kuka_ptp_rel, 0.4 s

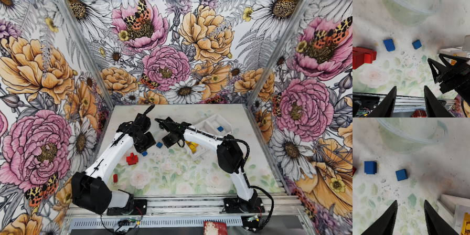R joints 49 126 106 -46 -1 9, 342 96 86, 27 32 -91, 66 -75 -7, 50. L joints -18 79 71 -66 8 -47, 266 194 170, 22 -21 -95, 45 -85 29, 50. Camera -136 54 887, 65 -1 -76, -2 -100 0

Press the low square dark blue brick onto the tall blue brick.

R: PTP_REL {A1 0.88, A2 5.56, A3 1.72, A4 5.98, A5 -1.15, A6 -5.61}
R: GRIP(50.0)
L: PTP_REL {A1 0.17, A2 -0.16, A3 -0.13, A4 -0.01, A5 0.15, A6 -0.15}
L: GRIP(49.8)
